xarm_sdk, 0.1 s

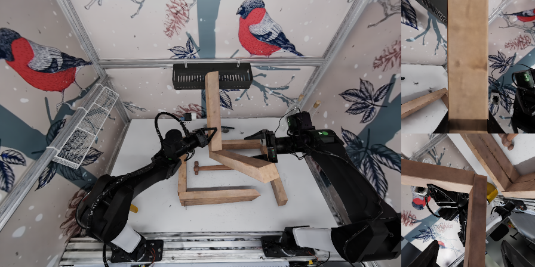R 278 -141 311, 15 92 -35, -65 -17 -74, 75. L 389 -12 292, 53 -85 6, -62 -33 71, 34. Camera -51 48 798, 64 -1 -77, -3 -100 -1
right.set_servo_cartesian([278.0, -141.5, 310.5, -115.2, 34.7, -24.3])
right.set_gripper_position(674)
left.set_servo_cartesian([389.4, -12.0, 292.1, 84.8, -44.7, 35.6])
left.set_gripper_position(309)

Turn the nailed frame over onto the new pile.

right.set_servo_cartesian([272.3, -134.1, 313.3, -114.8, 36.8, -24.2])
right.set_gripper_position(681)
left.set_servo_cartesian([394.4, -18.2, 309.6, 76.2, -44.7, 42.2])
left.set_gripper_position(0)
